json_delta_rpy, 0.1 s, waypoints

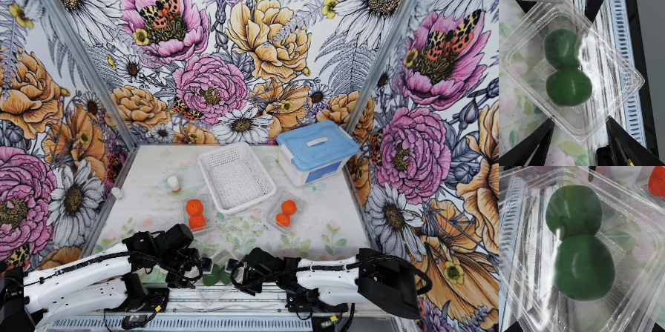R 71 -38 23, 10 69 -72, 99 -14 -1, 69. L 63 109 74, -13 -45 -88, -99 13 7, 71. Camera -123 -68 867, 64 -1 -76, 0 -100 1

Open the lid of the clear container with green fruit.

{"right": {"position": {"x": 0.4, "y": 4.8, "z": 5.9}, "rotation": {"roll": 2.0, "pitch": -0.8, "yaw": 0.4}, "grip": 0.70}, "left": {"position": {"x": 1.2, "y": -4.0, "z": 6.6}, "rotation": {"roll": -9.6, "pitch": 9.9, "yaw": -1.7}, "grip": 0.71}}
